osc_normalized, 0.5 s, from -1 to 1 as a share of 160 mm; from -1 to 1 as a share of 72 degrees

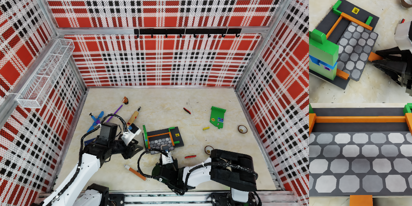R 214 10 28, 85 18 -50, 20 -98 0, 20. L 216 140 154, 33 -72 -62, -79 -56 23, 39. Camera -121 64 886, 64 -1 -77, -1 -100 0

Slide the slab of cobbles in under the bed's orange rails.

[0.149, 0.027, 0.012, 0.002, -0.005, -0.003, 0.61, 0.000, 0.000, 0.000, 0.000, 0.000, 0.000, 0.13]
